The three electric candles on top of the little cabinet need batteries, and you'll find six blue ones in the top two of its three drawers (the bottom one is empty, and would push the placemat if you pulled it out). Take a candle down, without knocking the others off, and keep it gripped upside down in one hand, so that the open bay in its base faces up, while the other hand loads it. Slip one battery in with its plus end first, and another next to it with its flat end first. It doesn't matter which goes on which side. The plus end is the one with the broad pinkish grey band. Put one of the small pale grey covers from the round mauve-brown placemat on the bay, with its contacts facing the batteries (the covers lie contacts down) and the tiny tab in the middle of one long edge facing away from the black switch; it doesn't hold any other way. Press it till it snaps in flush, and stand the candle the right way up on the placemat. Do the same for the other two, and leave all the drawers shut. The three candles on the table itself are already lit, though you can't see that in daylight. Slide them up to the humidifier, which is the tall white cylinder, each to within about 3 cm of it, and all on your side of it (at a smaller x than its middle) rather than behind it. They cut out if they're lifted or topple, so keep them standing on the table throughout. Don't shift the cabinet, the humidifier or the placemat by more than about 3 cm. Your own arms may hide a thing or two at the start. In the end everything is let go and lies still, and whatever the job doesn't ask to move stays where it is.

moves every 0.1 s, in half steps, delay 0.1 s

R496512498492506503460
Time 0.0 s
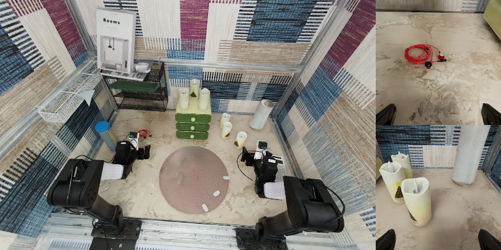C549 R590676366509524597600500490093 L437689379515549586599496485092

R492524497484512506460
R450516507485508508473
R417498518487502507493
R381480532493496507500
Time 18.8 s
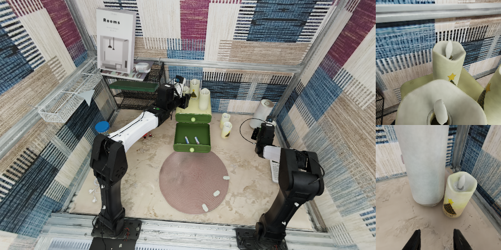C549 R613676396541541581589498455037 L501626417546524586588500453052

R400420464482502506500 L469484431492504501490
R375458456473496507500 L461510393476510498490
R358484450467490507500 L461512371465516491490
R350494447465488508500 L465504355450522479490
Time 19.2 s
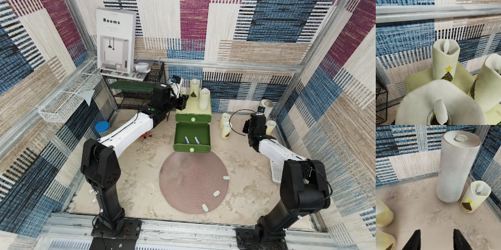C549 R591660394535548581592497461037 L497623408547528584588498452052

R350492445467488507500 L468510342435526470490
R354484446469488507500 L469518326418526462490
R356484448468488505500 L462526317403524457490
R358494450464488506500 L466534317395520454490
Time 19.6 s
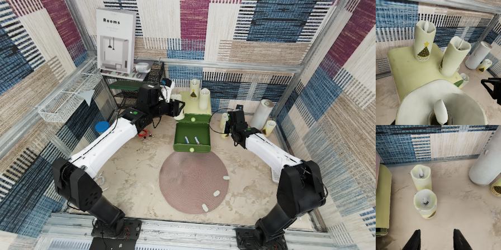C549 R562657390521561577597497476037 L493618386561539569579472446052

R358510450460488502500 L472540318389518453490
R358516452462486502500 L480550325385516453490
R357510454464486504500 L485554333381512456490
R374514462470486505500 L492558344381510458490
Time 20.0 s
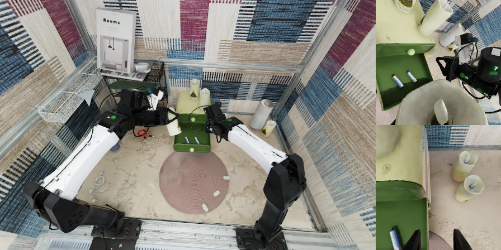C549 R538654387511570570599498487037 L488618365574547547566437459052

R391518471473488509500 L495554352381508458490
R439554472470494505500 L498556361381506460490
R471580475466500501500 L499554371382506462490
R497598472466502497500 L504558381382506466490
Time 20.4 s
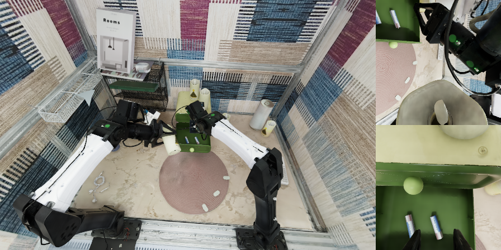C549 R518655385500578562600502497037 L487625345585549519550413498052

R506596477468504497500 L507558389382508468490
R510574481476504498500 L508564399383510472490
R510560483482504498500 L511564406385510471490
R515546484486504497500 L512568416389512477490
